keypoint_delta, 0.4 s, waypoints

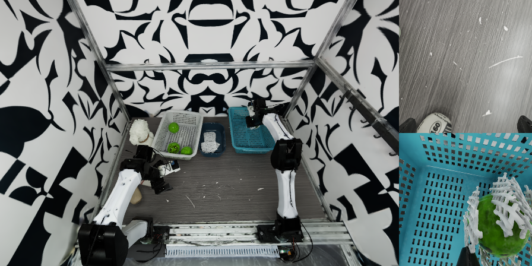R 325 801 730, -2 85 52, 99 -7 15, 2. L -153 763 335, 47 87 17, 34 0 -94, 91. Camera 907, 0 78 63, 100 0 0

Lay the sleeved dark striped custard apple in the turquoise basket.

R507510505502494510493494509 L500500500502500495498501503
